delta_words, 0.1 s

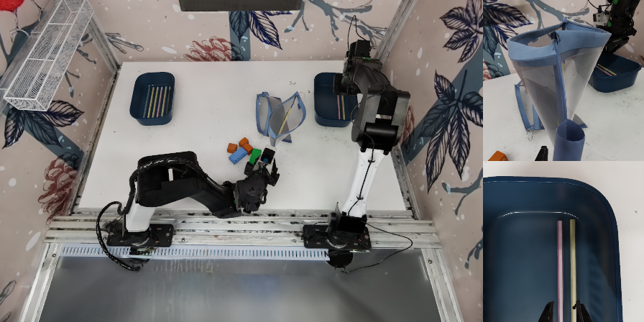R 369 789 723, 14 88 46, 99 -9 -13, 15. L 72 745 429, 37 5 93, 92 11 -37, 14. Camera 882, -2 88 47, 100 2 0

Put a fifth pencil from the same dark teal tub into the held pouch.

R left 1 down 40 near 2 tipnear 4 cw 1 tipleft 1 open 1 L right 0 tipaway 0 close 14
